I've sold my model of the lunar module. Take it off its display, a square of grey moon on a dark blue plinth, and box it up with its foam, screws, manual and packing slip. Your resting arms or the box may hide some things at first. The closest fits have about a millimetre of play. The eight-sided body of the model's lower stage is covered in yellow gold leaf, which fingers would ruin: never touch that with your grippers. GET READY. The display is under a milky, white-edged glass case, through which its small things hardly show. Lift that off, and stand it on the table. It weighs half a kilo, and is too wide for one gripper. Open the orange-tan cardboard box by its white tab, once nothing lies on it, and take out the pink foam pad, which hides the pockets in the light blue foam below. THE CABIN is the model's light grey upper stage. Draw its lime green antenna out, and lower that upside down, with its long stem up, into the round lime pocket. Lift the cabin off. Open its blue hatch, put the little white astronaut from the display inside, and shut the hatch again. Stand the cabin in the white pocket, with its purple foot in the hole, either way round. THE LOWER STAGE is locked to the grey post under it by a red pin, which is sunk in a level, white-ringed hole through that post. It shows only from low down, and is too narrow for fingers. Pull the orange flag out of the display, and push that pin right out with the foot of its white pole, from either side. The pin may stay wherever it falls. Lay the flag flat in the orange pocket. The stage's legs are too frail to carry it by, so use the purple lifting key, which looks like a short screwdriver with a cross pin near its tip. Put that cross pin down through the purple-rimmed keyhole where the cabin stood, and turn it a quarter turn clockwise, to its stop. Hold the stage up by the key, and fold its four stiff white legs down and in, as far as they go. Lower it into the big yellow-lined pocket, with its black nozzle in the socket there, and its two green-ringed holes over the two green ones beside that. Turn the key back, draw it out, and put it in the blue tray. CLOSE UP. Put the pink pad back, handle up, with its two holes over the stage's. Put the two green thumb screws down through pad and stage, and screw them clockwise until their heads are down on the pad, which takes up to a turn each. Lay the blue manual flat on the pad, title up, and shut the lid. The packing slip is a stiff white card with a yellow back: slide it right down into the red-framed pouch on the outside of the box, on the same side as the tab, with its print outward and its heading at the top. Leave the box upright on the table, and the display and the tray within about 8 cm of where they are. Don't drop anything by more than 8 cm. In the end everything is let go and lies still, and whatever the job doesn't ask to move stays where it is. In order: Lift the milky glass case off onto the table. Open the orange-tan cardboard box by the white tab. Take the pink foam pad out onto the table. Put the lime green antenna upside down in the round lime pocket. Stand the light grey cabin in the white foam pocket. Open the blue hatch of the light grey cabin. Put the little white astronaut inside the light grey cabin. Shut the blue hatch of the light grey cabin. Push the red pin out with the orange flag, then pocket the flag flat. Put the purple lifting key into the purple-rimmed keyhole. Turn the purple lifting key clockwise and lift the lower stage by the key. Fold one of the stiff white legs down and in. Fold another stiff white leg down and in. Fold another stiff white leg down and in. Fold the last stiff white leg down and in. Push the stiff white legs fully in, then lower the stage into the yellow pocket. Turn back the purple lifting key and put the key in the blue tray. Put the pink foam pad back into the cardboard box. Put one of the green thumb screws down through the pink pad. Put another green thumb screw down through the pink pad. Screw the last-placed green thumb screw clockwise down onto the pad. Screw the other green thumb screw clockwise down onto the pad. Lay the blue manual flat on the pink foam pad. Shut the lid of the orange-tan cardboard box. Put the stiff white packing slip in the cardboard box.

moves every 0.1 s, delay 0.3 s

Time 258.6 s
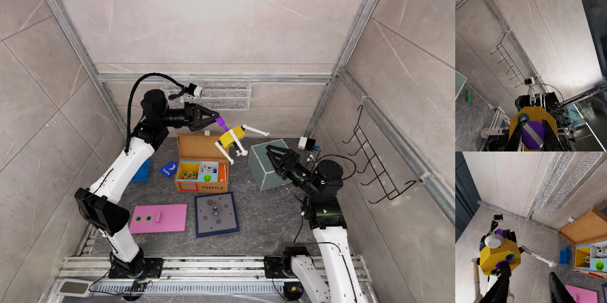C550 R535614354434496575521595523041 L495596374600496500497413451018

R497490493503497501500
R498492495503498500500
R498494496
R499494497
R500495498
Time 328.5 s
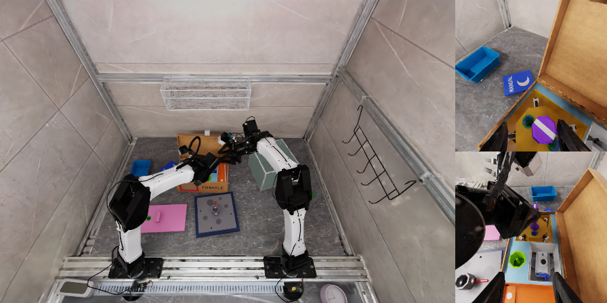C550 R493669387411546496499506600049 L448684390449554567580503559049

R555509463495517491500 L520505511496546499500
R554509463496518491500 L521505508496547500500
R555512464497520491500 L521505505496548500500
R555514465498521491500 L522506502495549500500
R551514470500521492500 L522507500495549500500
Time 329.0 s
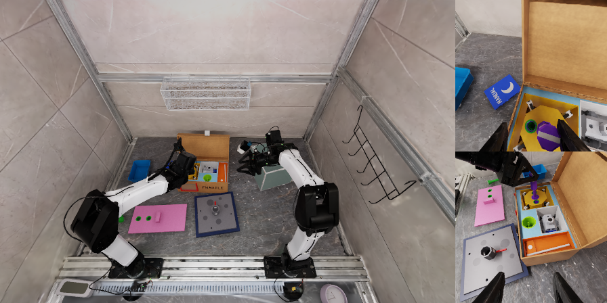C550 R516670374417555512521511597049 L448682391484560579598501519049

R546513475501520493500 L522508497496548500500
R538512481501517494500 L522508495496546501495
R532511484501516494500 L521507494496544501495
R525511488501513495500 L520507495496543501492
R522511489501512496500 L518510495495542501495
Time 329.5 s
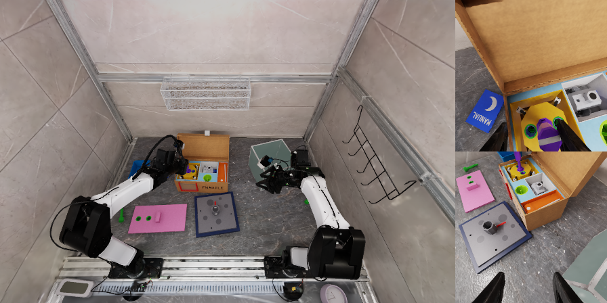C550 R537673358429561533547507588049 L449683393522565573595502470048

R515508496500508497500 L517513493496532500500
R509507501499505498500 L515513491496522498500
R504505504 L514512490497514497500
R503505504 L511510495497509497500
R503505504 L510509498498507497500
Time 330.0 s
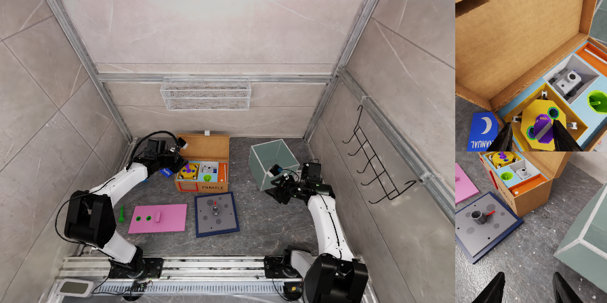C550 R545675352438563546560501580049 L451682393546569557575504435040

R503505504 L509508499498505497500
R502505503 L507507500498504497500
R502504502 L505503501499502497500
R501502501 L503499501
L501498502
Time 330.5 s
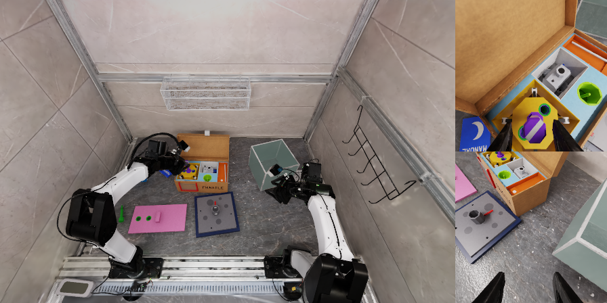C550 R545675353439564546561501579049 L453684390551570551570502428040

L500498502
L500498502
L500499502
hold
hold
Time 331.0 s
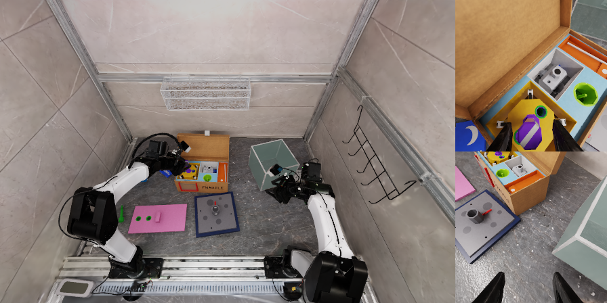C550 R546676353439565546561502579049 L454685390553569549568500427040

hold
L499500500500500500460
L499501500500500500460
L499501500500500500482
L500501500500500501483
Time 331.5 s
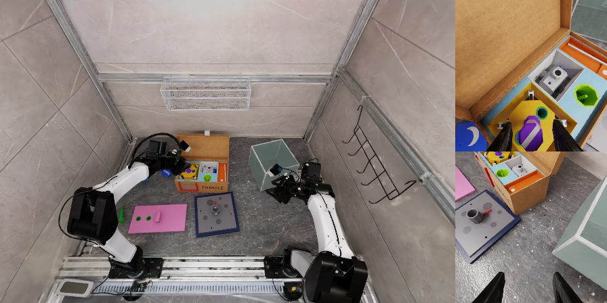C550 R546676353439565546561502579049 L455685390553568550568500427029

L499501499500500501483
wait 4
L500501500499489500490
L499501501500479500490
L498500501500471500490
L498500501501467501490
L496500502500464500490
L495500501501462500490
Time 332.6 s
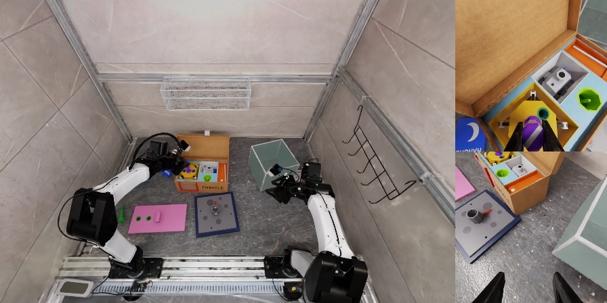C550 R546676353439565546561502579049 L454685391548569554575500434018

L494500501501462499490
L493500500501461498490
L493500500501461498490
L493501501501461498490
L493500501501461498490
